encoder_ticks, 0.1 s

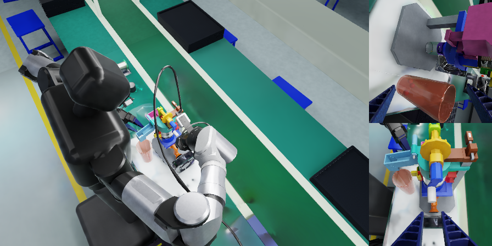R joints -104 -97 97 -123 38 -49 22, 285 -122 355, -5 70 -71, 100 7 0, 26. L joints 30 70 -32 -137 12 8 -5, 186 131 149, 53 -61 -59, 28 -53 80, 102. Camera 26 -536 1228, 29 45 -84, 83 -55 0
870,945,3148,643,2476,1492,2294,26,2390,2840,1687,493,2181,2140,1987,102

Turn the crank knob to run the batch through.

done
